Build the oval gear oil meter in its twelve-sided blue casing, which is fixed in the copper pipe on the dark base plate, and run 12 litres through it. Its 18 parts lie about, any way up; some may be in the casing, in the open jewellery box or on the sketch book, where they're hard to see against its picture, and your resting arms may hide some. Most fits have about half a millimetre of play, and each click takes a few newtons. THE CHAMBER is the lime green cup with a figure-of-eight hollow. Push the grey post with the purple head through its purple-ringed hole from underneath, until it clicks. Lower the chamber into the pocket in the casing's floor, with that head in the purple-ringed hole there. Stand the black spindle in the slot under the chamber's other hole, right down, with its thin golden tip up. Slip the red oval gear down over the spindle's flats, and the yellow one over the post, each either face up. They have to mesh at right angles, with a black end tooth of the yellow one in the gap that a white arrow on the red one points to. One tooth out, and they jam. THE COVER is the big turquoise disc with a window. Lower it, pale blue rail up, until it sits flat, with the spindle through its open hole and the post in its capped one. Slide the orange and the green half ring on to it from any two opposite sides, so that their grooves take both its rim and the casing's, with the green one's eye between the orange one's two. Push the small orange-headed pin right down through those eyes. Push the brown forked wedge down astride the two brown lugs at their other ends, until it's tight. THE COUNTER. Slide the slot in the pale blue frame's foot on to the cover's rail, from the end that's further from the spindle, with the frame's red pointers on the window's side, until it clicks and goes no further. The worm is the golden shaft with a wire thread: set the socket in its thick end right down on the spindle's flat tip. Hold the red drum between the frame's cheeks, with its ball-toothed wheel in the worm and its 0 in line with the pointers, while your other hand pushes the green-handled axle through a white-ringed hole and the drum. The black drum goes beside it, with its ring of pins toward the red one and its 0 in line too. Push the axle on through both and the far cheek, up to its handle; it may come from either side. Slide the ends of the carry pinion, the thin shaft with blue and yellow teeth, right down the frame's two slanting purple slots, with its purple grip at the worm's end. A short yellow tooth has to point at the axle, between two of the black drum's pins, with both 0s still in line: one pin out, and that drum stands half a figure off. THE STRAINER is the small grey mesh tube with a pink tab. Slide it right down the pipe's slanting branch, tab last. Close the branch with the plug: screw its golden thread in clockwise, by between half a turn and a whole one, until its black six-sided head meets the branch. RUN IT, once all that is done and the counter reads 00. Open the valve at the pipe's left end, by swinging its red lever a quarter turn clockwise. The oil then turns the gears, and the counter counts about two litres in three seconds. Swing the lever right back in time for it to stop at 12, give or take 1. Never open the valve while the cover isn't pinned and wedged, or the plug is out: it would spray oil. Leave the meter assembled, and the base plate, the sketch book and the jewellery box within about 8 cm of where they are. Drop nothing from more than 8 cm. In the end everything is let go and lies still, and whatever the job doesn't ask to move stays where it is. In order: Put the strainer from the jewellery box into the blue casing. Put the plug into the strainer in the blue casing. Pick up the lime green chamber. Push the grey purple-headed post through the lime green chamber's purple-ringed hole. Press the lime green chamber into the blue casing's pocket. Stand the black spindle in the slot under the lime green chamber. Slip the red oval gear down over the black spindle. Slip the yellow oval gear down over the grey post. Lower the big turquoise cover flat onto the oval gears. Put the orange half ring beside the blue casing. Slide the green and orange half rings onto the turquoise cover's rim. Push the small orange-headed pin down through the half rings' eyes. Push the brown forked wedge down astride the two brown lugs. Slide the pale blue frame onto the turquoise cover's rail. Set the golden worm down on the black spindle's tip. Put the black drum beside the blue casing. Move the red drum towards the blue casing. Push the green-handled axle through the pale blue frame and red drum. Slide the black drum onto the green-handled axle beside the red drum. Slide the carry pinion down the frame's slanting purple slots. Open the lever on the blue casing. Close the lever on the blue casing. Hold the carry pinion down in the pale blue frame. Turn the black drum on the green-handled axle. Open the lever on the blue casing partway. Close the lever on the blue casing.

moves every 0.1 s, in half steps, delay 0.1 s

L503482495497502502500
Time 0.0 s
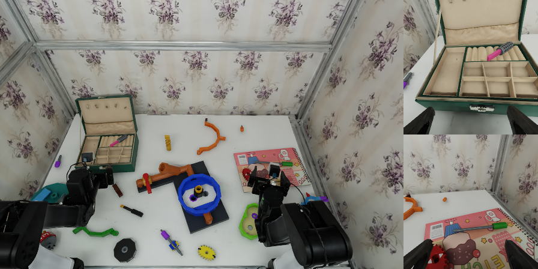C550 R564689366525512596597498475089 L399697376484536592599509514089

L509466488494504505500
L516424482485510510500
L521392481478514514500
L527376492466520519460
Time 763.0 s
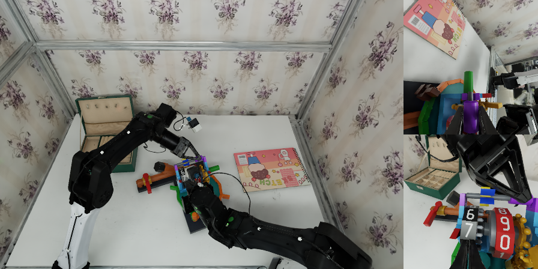C550 R487679348456537582589506545000 L499675369584547471521424438017

R502512496
R500512497
R500512497
R500510497
R502508499
R500504500
R500502500
R498498501495500497500
R500496503493500495500
R498494504492500496500
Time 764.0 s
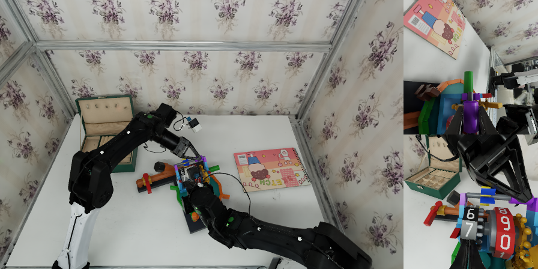C550 R487679348456538581589506546000 L499675369584547472521424438017

R498492507492500496500
R498490507492500496500
R497488510493502498500
R497488510492502499500
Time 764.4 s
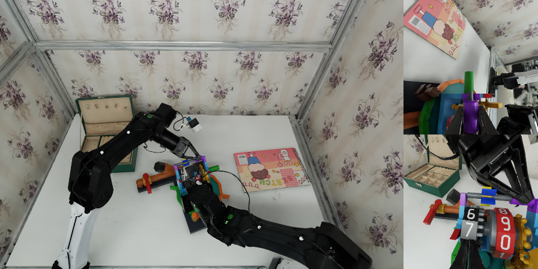C550 R487679348457541580589505546000 L499675369584547472521424438017

R497486512493502501500
R497486512493502501500
R495486514494504502500
R495486517494504502500
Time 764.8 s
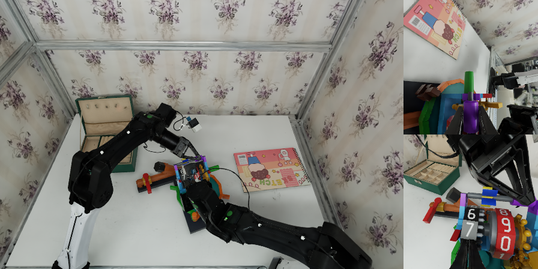C550 R487678348457545579589504546000 L499675369584547472521424438017

R496486518495504504500
R495486519495504504500
R496492518492504503500
R498500514490504500500
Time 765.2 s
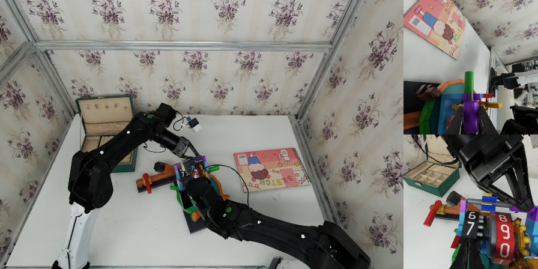C550 R486676350457545579589505546000 L499675369584547472521424438017

R500506510489504499500
R501510507488502497500
R502512506486502495500
R501514504486502495500
